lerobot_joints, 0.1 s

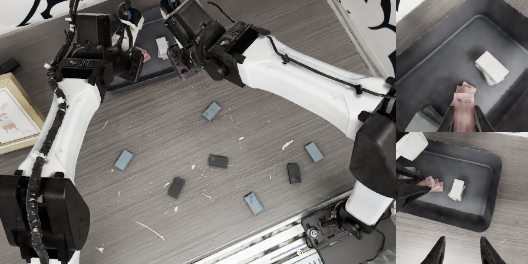R joints 26 113 89 -33 9 13, 465 -112 127, 55 9 -83, 17 -98 0, 40. L joints -25 145 123 -30 12 18, 543 -10 53, 41 -45 -79, -74 -67 0, 21. Camera 147 -5 760, 22 -10 -97, -40 -92 0
{"right_j1.pos": 25.7, "right_j2.pos": 112.5, "right_j3.pos": 88.8, "right_j4.pos": -33.1, "right_j5.pos": 8.6, "right_j6.pos": 12.9, "right_grip.pos": 44, "left_j1.pos": -24.9, "left_j2.pos": 144.9, "left_j3.pos": 122.8, "left_j4.pos": -30.4, "left_j5.pos": 12.3, "left_j6.pos": 17.6, "left_grip.pos": 23}

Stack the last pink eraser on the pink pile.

{"right_j1.pos": 25.8, "right_j2.pos": 113.0, "right_j3.pos": 89.1, "right_j4.pos": -33.2, "right_j5.pos": 8.7, "right_j6.pos": 12.9, "right_grip.pos": 45, "left_j1.pos": -24.4, "left_j2.pos": 145.5, "left_j3.pos": 122.7, "left_j4.pos": -27.9, "left_j5.pos": 15.5, "left_j6.pos": 18.9, "left_grip.pos": 12}
